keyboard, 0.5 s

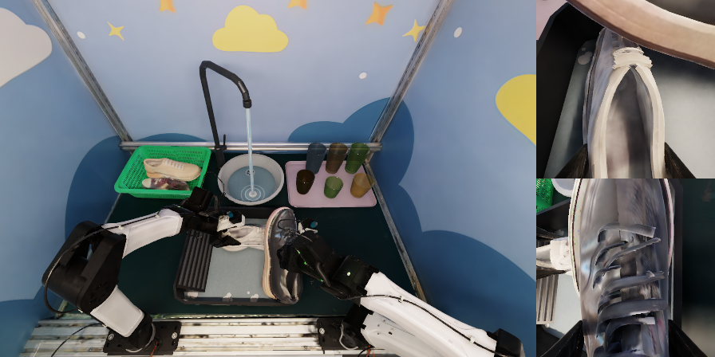R 80 671 249, -40 77 50, 90 44 4, 69. L -94 720 337, 77 64 1, 0 1 -100, 59. Camera 794, 1 77 64, 100 -2 0

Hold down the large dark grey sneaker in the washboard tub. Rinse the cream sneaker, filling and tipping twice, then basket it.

R> r39 s1 x42 L> a13 r31 j4 x41
